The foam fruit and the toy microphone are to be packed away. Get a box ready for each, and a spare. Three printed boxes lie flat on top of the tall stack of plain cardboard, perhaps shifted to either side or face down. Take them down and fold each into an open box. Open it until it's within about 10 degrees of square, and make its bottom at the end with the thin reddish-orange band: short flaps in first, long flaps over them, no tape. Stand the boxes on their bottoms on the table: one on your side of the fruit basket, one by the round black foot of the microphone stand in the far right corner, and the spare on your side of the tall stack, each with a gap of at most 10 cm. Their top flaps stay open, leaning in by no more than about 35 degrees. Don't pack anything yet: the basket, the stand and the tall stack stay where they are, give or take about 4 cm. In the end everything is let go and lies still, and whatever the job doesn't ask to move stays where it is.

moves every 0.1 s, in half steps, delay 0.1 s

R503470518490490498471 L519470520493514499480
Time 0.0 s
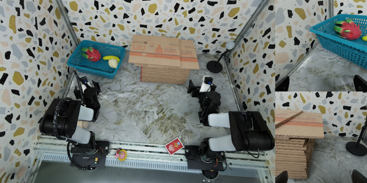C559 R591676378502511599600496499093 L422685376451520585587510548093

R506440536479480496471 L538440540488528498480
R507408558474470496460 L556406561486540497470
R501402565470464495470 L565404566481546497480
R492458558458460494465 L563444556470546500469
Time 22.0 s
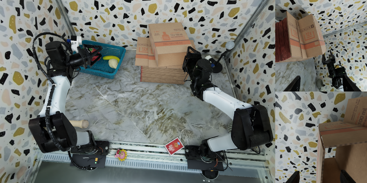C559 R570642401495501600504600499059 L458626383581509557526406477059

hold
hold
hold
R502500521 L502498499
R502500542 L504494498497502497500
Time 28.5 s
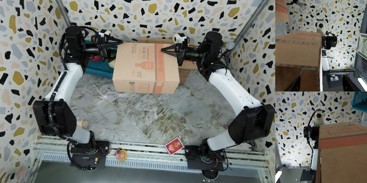C559 R527613373401499515499600501002 L486614375600499509499400499059

hold
hold
L514502498500498500490
L527502497500498500490
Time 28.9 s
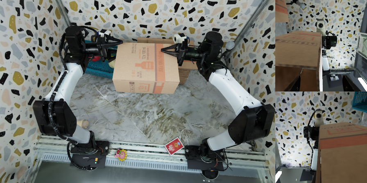C559 R527613373401499515499600501002 L486613375600499509499400499059

L536502498498498501494
L526504500
L519504505496494500489
L516504506496494500489
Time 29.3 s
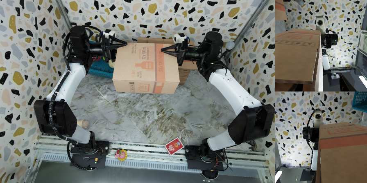C559 R527613373401499515499600501002 L490613373600499506499400497048

L519504505496494500494
L520506502496496500500
L519508505496496500500
L518508506496494500500
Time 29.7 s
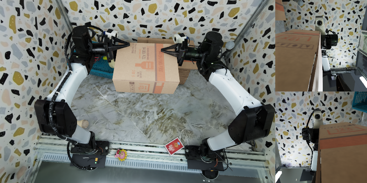C559 R527613373401499515499600501002 L493613373600499506499400497040

L514510507494494500500
L508510508494494500460
L503510507494494500460
L503510507494496500483
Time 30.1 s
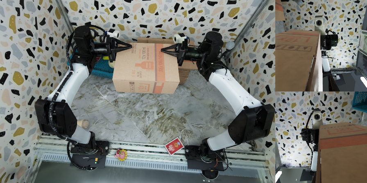C559 R527613373401499516499600502002 L495613373600499506499400497010

R500506500 L502506504
R500506500 L502506504
R500506500 L502506504
R500506500 L502506504
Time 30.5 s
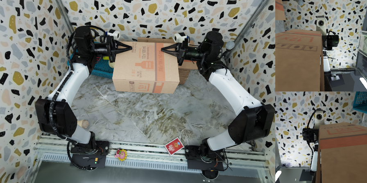C559 R527613373401499516499600503002 L495613373600499506499400498002

R500504500 L502504504
L502500504
L502498504
L502498504
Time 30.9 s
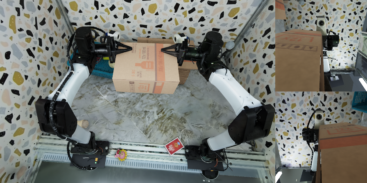C559 R527613373401499516499600501002 L495614373600500507500400500002

L500498504
L500498504
L500498504
hold
L499498503
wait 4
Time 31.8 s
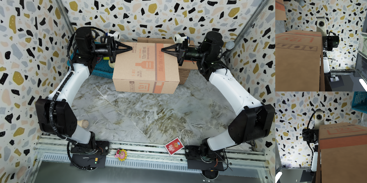C559 R527613373401499516499600501002 L495614374600500507500400500002

hold
R497500499502498499529
R497500499502498499529
R499500498502498499519 L500498494
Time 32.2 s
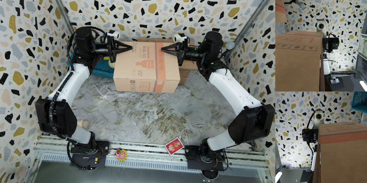C559 R526614373401499516500600500020 L495614375599500511500400499002

R503498503 L499500483500510500498
R506498504 L500500480500512500498
R506496504 L501500482500510500498
R534496503501510502500 L500500485500508500498
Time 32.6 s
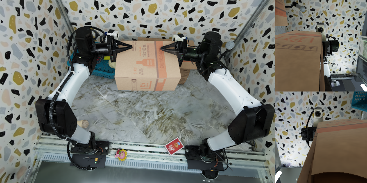C559 R526614373401500515500600500030 L495614376599499513500400499002

R563494500501520502500 L499500487500506500498
R573496498498524501500 L499500492
R582488489501528502500
R583482485503530501500
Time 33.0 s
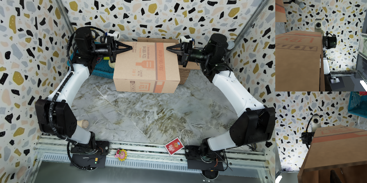C559 R533616374402500521500600499030 L495614374600499509499400499002

R574490486501528502500
R559500465498522501492
R542510439496518502492
R528510443496512502495
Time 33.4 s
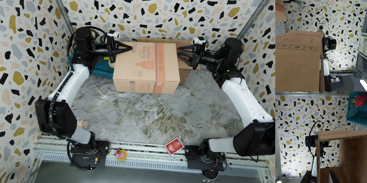C559 R544613372406499533500600501027 L495614374600499509499400499002

R516506435498510501494
R508508432498508501494
R504520420494506502500
R501520413496506502494
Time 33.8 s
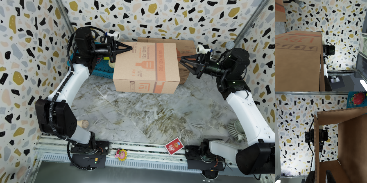C559 R547615359407499536500600501017 L495614374600499509499400499002

R501518413496504502495
R498520416496504502500
R496524417494504500500
R496526417492504501500
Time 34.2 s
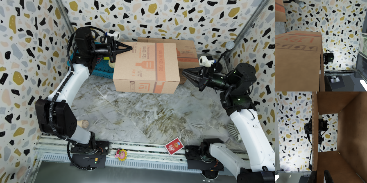C559 R547616344407498537499600503012 L495614374600499509499400499002

R497528419492504501500
R497530419490506502489
R495534422489506500489
R496532428487506501500
